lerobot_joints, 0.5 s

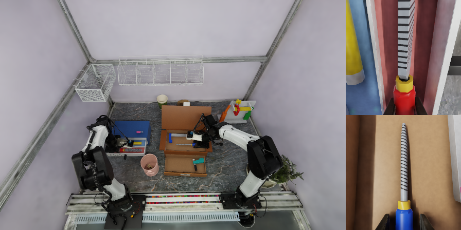R joints 23 100 66 -40 -28 -60, 304 -88 75, 4 53 -85, 100 -7 1, 34. L joints 19 93 68 -65 2 110, 268 388 91, 1 -5 -100, -100 0 -1, 19. Camera -115 52 888, 63 0 -77, -1 -100 -1
{"right_j1.pos": 23.2, "right_j2.pos": 99.9, "right_j3.pos": 65.7, "right_j4.pos": -39.7, "right_j5.pos": -28.0, "right_j6.pos": -59.6, "right_grip.pos": 37, "left_j1.pos": 19.3, "left_j2.pos": 92.5, "left_j3.pos": 67.6, "left_j4.pos": -65.0, "left_j5.pos": 2.0, "left_j6.pos": 109.5, "left_grip.pos": 21}

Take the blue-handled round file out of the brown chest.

{"right_j1.pos": 23.2, "right_j2.pos": 100.0, "right_j3.pos": 65.7, "right_j4.pos": -39.7, "right_j5.pos": -28.3, "right_j6.pos": -59.6, "right_grip.pos": 0, "left_j1.pos": 19.4, "left_j2.pos": 92.5, "left_j3.pos": 67.4, "left_j4.pos": -65.0, "left_j5.pos": 2.2, "left_j6.pos": 109.5, "left_grip.pos": 38}
